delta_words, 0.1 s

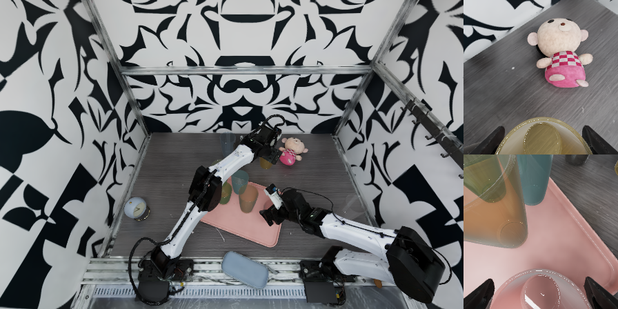R 165 812 378, -46 71 54, 76 0 65, 89. L 191 759 633, 46 73 51, 75 0 -67, 81. Camera 896, 0 78 63, 100 0 0

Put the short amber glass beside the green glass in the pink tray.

R open 1 L left 14 up 53 near 9 tipaway 1 ccw 2 tipright 1 close 7
